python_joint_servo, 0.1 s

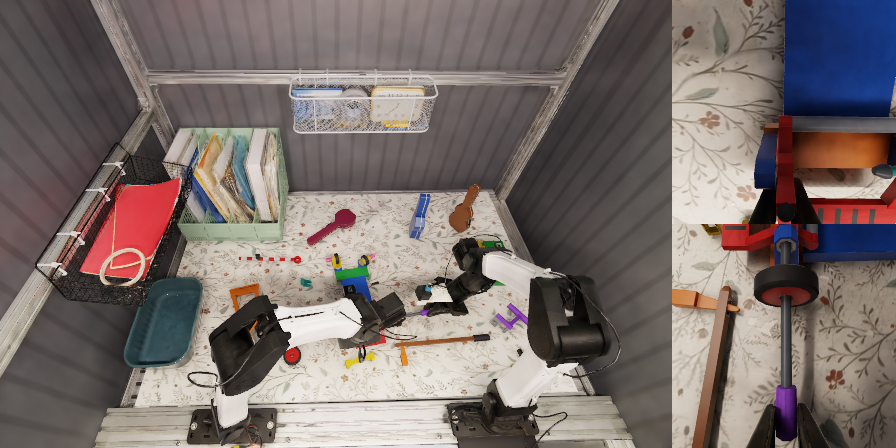R joints 2 99 58 -54 -32 -97, 257 -202 49, -12 53 -84, 99 16 -4, 13. L joints -62 107 71 -48 -16 -70, 198 9 41, 26 4 -97, 16 -99 0, 8. Camera -107 67 894, 63 -1 -78, -2 -100 0
right.servo_j([0.039, 1.724, 1.004, -0.941, -0.556, -1.686])
right.gripper.move(0.013)
left.servo_j([-1.085, 1.869, 1.236, -0.844, -0.274, -1.226])
left.gripper.move(0.008)

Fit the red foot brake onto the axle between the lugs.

right.servo_j([0.115, 1.678, 0.979, -0.874, -0.540, -1.577])
right.gripper.move(0.000)
left.gripper.move(0.000)
